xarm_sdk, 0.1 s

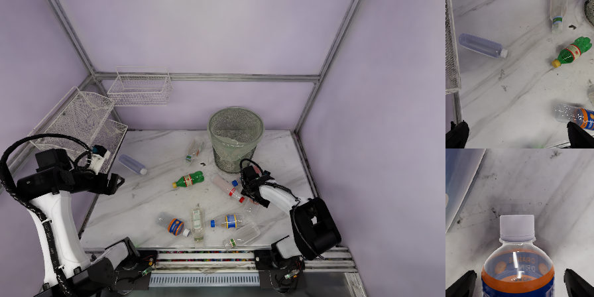R 264 -240 42, 29 -21 -93, -52 -85 2, 86. L 215 344 294, 57 -14 -81, -24 -97 0, 93. Camera -122 -56 880, 63 -2 -77, -1 -100 2
right.set_servo_cartesian([264.3, -240.0, 42.3, 178.5, -20.9, -31.0])
right.set_gripper_position(789)
left.set_servo_cartesian([215.4, 344.0, 293.7, 179.8, -36.2, -13.7])
left.set_gripper_position(848)

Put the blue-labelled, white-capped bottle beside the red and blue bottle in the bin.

right.set_servo_cartesian([268.9, -238.0, 40.4, 180.1, -20.8, -31.1])
right.set_gripper_position(695)
left.set_servo_cartesian([215.4, 343.8, 293.6, 179.8, -36.2, -13.7])
left.set_gripper_position(850)
